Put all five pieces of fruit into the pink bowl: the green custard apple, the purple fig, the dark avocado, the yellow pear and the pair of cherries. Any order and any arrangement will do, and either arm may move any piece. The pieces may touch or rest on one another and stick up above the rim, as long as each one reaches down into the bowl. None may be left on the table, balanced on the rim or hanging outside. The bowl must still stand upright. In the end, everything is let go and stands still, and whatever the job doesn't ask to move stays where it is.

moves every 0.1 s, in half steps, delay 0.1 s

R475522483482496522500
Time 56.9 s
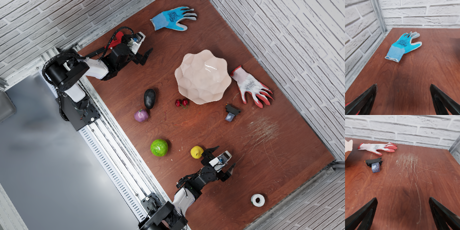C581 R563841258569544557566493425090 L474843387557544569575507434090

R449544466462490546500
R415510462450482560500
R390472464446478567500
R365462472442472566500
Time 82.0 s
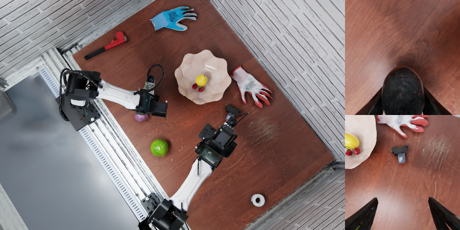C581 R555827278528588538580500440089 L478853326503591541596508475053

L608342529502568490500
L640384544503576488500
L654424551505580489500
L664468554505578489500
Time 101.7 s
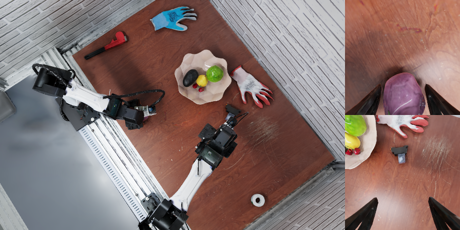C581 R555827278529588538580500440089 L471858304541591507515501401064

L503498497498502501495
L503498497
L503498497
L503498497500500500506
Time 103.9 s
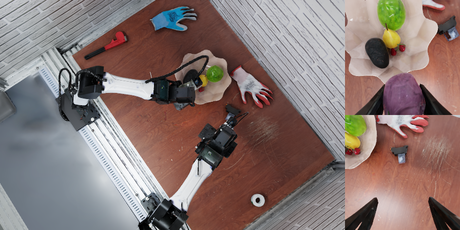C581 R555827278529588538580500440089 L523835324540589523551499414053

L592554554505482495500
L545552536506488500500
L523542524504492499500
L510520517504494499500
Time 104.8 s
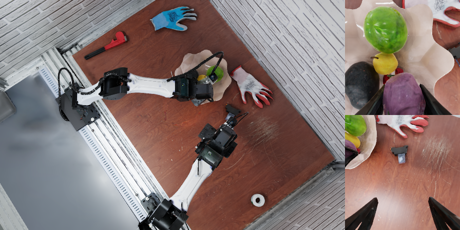C581 R555827278529588538580500440089 L538845330538589526558500418053

L503504513504496499517
L501506511504496499517
L499506506502498500511
L500504502
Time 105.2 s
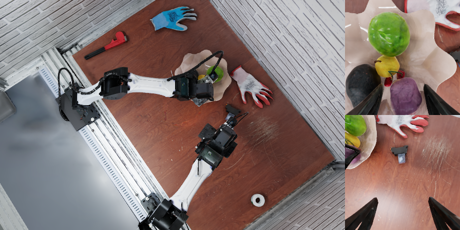C581 R555827278529588538580500440089 L538845332539588529559500419069

L498504500
L496504499
L496504499
L496504499
L496504499
L496504499
L498504500
L498504500
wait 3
L491488496500502506500
L481472493499506510500
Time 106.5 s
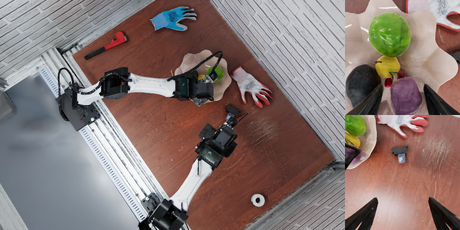C581 R555827278529588538580500440089 L538845332539588529559501419069

L478434488499522510500
L482392483497538503500
L479372478497560497521
L475356477494574490521
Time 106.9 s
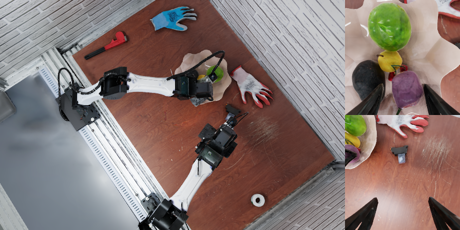C581 R555827278529588538580500440089 L535843332534591526552505415074

L456366479495578486512
L437396478496578491500
L431438480497558495500
L442456485497540495500
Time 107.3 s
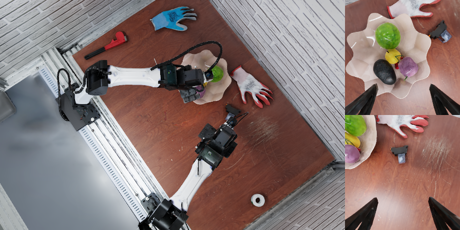C581 R555827278529588538580500440089 L527828332542590512524501403089

L467464485498524493500
L489462485498516491500
L505458487497512489500
L505458487497508489500
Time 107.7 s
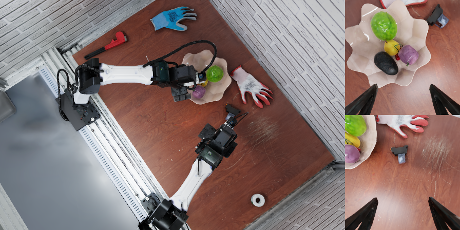C581 R555827278529588538580500440089 L521828332540591507514502401089

L505458489497508489500
L505458489497506487500
L506460491499506489500
L505468495500504492500
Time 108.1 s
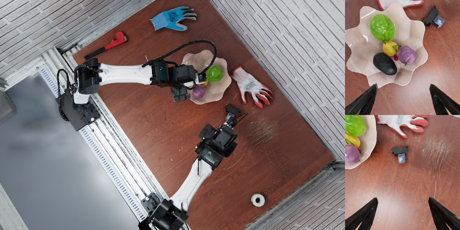C581 R555827278529588538580500440089 L521826331542591505512500401089

L505482497
L504494499
L504496499
hold
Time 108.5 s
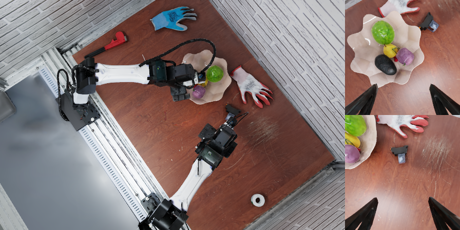C581 R555827278529588538580500440089 L521823330544590505510500401089

hold
hold
L498506500
L498506500
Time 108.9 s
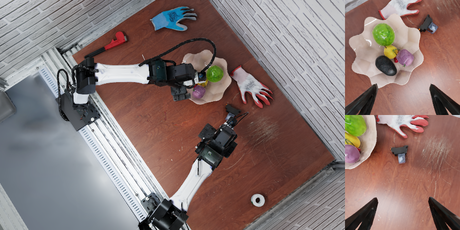C581 R555827278529588538580500440089 L522822330545589505510500401089

L498506500
L498506501
L498504501
L500504502
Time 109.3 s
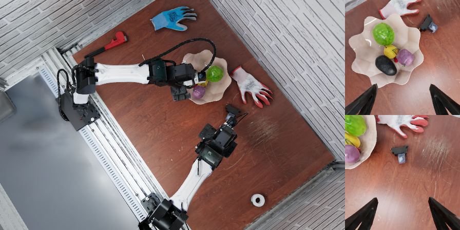C581 R555827278529588538580500440089 L521822330545589505510500401089

L500506500
L500504500
L500504500
L500504500
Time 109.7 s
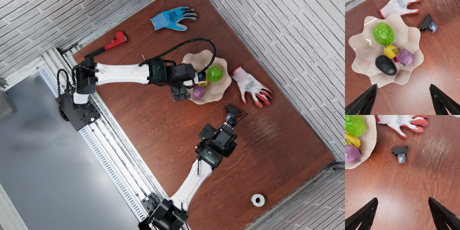C581 R555827278529588538580500440089 L521822330545589505510500401089

L500504500
hold
hold
hold
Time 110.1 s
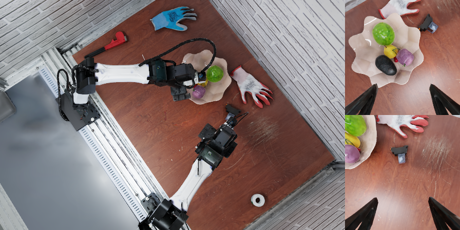C581 R555827278529588538580500440089 L521822330545589505510500401089

done
